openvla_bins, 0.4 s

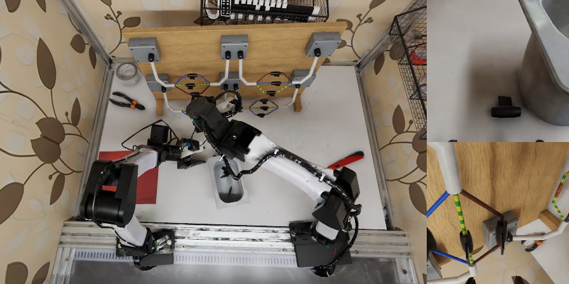R -53 -124 706, -35 -59 73, 4 77 64, 27. L -43 50 871, 89 9 45, 7 94 -33, 52. Camera 886, -1 -32 -95

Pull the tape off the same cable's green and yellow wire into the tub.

128 128 128 128 128 128 73 136 127 131 129 128 128 141
